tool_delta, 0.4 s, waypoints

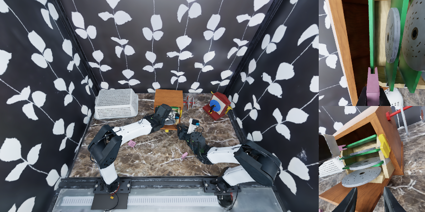R 147 721 432, -36 22 91, 84 50 21, 42. L 18 676 526, 7 51 86, -3 86 -51, 14. Camera 856, 1 77 64, 100 -1 0

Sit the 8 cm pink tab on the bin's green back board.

R490513498496498499501 L501499506500500500486
